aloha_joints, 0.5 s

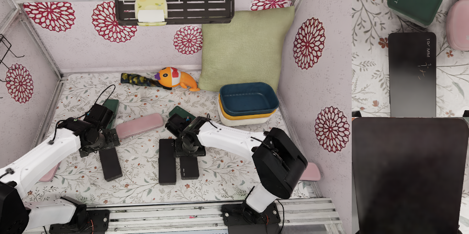R joints 46 93 61 -49 6 45, 228 -93 64, 20 2 -98, 2 -100 -2, 69. L joints -24 75 52 -53 -14 -41, 253 240 108, 33 12 -93, 32 -95 -1, 92. Camera -139 -30 838, 57 -2 -82, -4 -100 0
[-0.416, 1.301, 0.905, -0.920, -0.248, -0.708, 0.98, 0.801, 1.630, 1.057, -0.862, 0.109, 0.781, 0.74]

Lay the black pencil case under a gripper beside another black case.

[-0.419, 1.287, 0.884, -0.903, -0.251, -0.723, 1.00, 0.811, 1.650, 1.064, -0.880, 0.125, 0.816, 0.30]
